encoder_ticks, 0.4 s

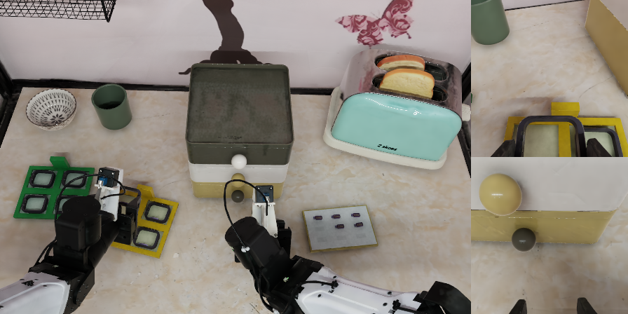R joints 47 101 50 6 32 31, 356 -54 77, 80 8 -59, 6 -100 -5, 39. L joints -14 90 30 30 -2 0, 396 211 87, 85 -17 -49, -21 -98 -3, 49. Camera 5 0 867, 54 -1 -84, 1 -100 2
2582,3198,2621,2121,2416,2397,39,1893,3071,2395,2390,2027,2045,49

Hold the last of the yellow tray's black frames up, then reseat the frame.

2596,3343,2572,2497,2486,2258,43,1950,3132,2427,2373,2098,2085,34
